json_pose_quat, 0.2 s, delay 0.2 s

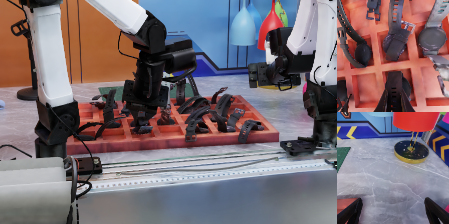R 374 -317 82, 91 -15 -40, -14 -99 4, 96. L 153 95 59, 48 6 -88, -20 -96 -18, 19. Camera -1071 299 471, 93 -21 -30, -22 -98 0
{"right": {"position": [0.374, -0.317, 0.082], "rotation": [0.056, 0.835, -0.050, 0.545], "gripper": 0.096}, "left": {"position": [0.153, 0.095, 0.059], "rotation": [0.062, -0.961, 0.119, -0.242], "gripper": 0.019}}

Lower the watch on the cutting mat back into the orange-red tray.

{"right": {"position": [0.374, -0.318, 0.082]}, "left": {"position": [0.152, 0.093, 0.051], "rotation": [0.058, -0.961, 0.119, -0.243], "gripper": 0.015}}
